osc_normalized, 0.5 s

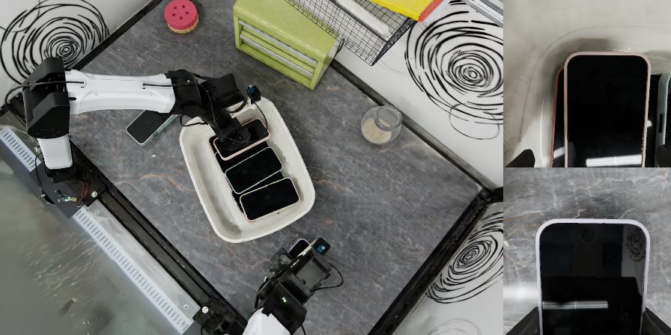R 224 -308 52, 31 0 -95, 0 -100 0, 75. L 385 46 63, 24 -30 -92, -25 -94 24, 93. Camera 187 -200 902, 18 17 -97, 68 -73 0

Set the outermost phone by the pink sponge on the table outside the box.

[0.000, 0.004, -0.091, -0.008, -0.007, -0.007, -0.31, -0.001, -0.011, -0.076, -0.004, -0.005, 0.008, -1.00]
